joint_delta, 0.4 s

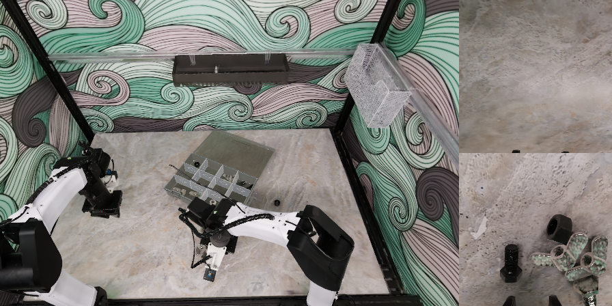R joints 58 101 67 -49 0 -108, 184 -24 53, 8 10 -99, 25 96 12, 25. L joints 2 91 72 -72 0 -1, 271 311 117, -2 0 -100, 5 -100 0, 31. Camera -131 -66 881, 65 0 -76, -2 -100 -2

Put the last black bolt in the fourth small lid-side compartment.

R508480484501494512501 L500500500500500500499
